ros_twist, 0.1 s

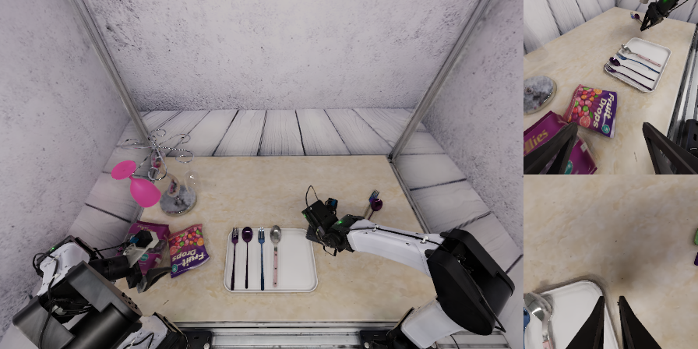R 317 -136 63, 49 -6 -87, -30 -95 -11, 19. L 199 355 151, 46 -68 -57, -82 -57 0, 83. Camera -60 63 800, 66 0 -75, 0 -100 -1

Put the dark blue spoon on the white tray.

right_twist: {linear: {x: 0.054, y: -0.123, z: -0.001}, angular: {x: -0.04, y: 0.11, z: -0.22}}
right_gripper: {position: 0.018}
left_twist: {linear: {x: 0.000, y: 0.000, z: 0.000}, angular: {x: 0.00, y: 0.00, z: 0.00}}
left_gripper: {position: 0.084}
